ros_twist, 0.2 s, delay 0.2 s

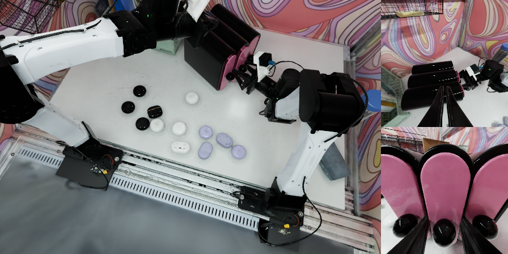R 423 -106 96, 48 88 -3, 88 -48 -1, 50. L 382 6 292, 72 -60 -35, -65 -76 -2, 3. Camera -96 -66 696, 38 10 -92, 28 -96 0

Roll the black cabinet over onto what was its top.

right_twist: {linear: {x: -0.001, y: 0.004, z: 0.010}, angular: {x: 0.11, y: 0.25, z: 0.09}}
right_gripper: {position: 0.039}
left_twist: {linear: {x: -0.040, y: 0.066, z: 0.031}, angular: {x: -0.01, y: -0.06, z: 0.18}}
left_gripper: {position: 0.011}
